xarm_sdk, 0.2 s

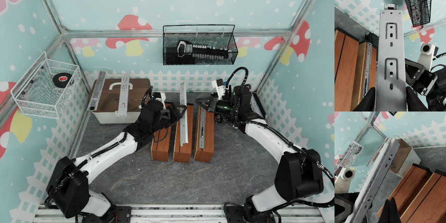R 409 -92 281, 46 86 -20, 53 -45 -72, 0. L 353 -10 285, 65 -71 -27, -13 -46 88, 41. Camera -127 57 873, 63 -1 -78, 0 -100 1
right.set_servo_cartesian([408.9, -92.0, 281.4, -105.6, -41.7, -17.7])
right.set_gripper_position(0)
left.set_servo_cartesian([352.9, -10.0, 284.7, 107.1, -22.9, 35.8])
left.set_gripper_position(354)

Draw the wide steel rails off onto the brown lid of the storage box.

right.set_servo_cartesian([430.7, -101.7, 234.9, -134.7, -50.3, 12.6])
left.set_servo_cartesian([360.0, -10.9, 233.1, 133.5, -34.1, 23.4])
left.set_gripper_position(0)
